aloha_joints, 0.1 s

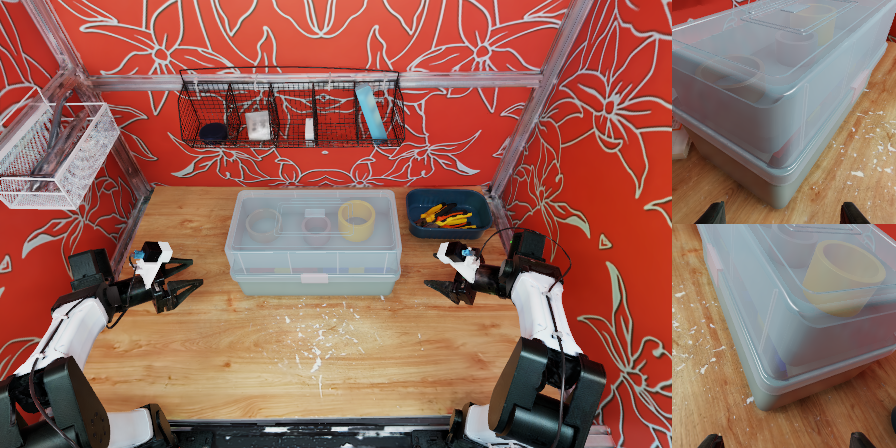R joints -21 80 57 -46 -64 -82, 312 -267 194, 48 78 -41, 88 -42 24, 60. L joints 24 74 45 -25 71 53, 308 266 192, 55 -79 -28, -82 -57 0, 60. Camera -132 -56 877, 64 1 -76, 0 -100 -1
[0.414, 1.299, 0.782, -0.436, 1.232, 0.926, 0.62, -0.368, 1.399, 0.994, -0.805, -1.118, -1.437, 0.62]

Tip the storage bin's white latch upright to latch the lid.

[0.482, 1.240, 0.762, -0.530, 1.202, 0.971, 0.62, -0.368, 1.399, 0.994, -0.805, -1.118, -1.437, 0.62]
